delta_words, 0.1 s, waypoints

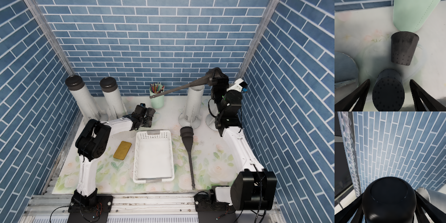R 235 447 578, -7 -20 98, 24 95 21, 86. L -152 848 617, 9 77 63, 99 0 -14, 85. Camera 881, 1 77 64, 100 -1 0

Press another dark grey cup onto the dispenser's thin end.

R tipaway 0 close 41 L tipaway 0 close 3
